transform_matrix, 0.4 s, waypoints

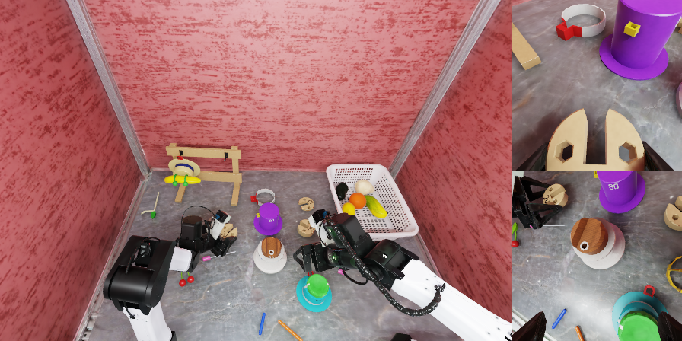R 241 -89 204, 43 45 -78, 38 -88 -29, 84. L 391 169 46, 63 -58 -52, -66 -75 3, 65. Camera -97 72 888, 69 0 -72, 1 -100 2
right matrix: 0.819 0.382 0.427 0.241 0.175 -0.876 0.448 -0.089 0.546 -0.293 -0.785 0.204; gripper: 0.084
left matrix: 0.404 -0.662 0.632 0.391 -0.325 -0.749 -0.577 0.169 0.855 0.027 -0.518 0.046; gripper: 0.065

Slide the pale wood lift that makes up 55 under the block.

right matrix: 0.568 0.707 0.420 0.268 0.316 -0.659 0.683 -0.063 0.760 -0.255 -0.598 0.210; gripper: 0.085
left matrix: 0.219 -0.899 0.378 0.360 -0.441 -0.437 -0.784 0.147 0.870 0.005 -0.493 0.066; gripper: 0.053
